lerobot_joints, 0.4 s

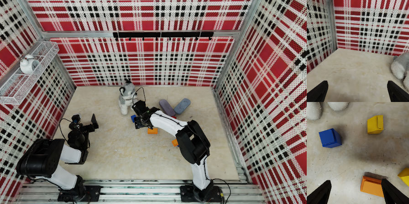R joints 42 113 86 -38 11 25, 372 -15 83, 43 14 -89, 24 -97 -3, 78. L joints 0 92 11 79 -11 -4, 370 333 141, 98 18 -3, 18 -98 6, 95. Camera -119 -73 887, 63 1 -78, 0 -100 -1
{"right_j1.pos": 42.3, "right_j2.pos": 113.1, "right_j3.pos": 85.8, "right_j4.pos": -38.1, "right_j5.pos": 10.8, "right_j6.pos": 25.3, "right_grip.pos": 82, "left_j1.pos": -0.2, "left_j2.pos": 91.9, "left_j3.pos": 11.1, "left_j4.pos": 79.2, "left_j5.pos": -10.9, "left_j6.pos": -3.7, "left_grip.pos": 100}

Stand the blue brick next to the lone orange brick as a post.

{"right_j1.pos": 43.1, "right_j2.pos": 117.7, "right_j3.pos": 85.7, "right_j4.pos": -20.8, "right_j5.pos": 10.4, "right_j6.pos": 15.2, "right_grip.pos": 63, "left_j1.pos": -0.2, "left_j2.pos": 91.9, "left_j3.pos": 11.1, "left_j4.pos": 79.2, "left_j5.pos": -10.9, "left_j6.pos": -3.7, "left_grip.pos": 100}
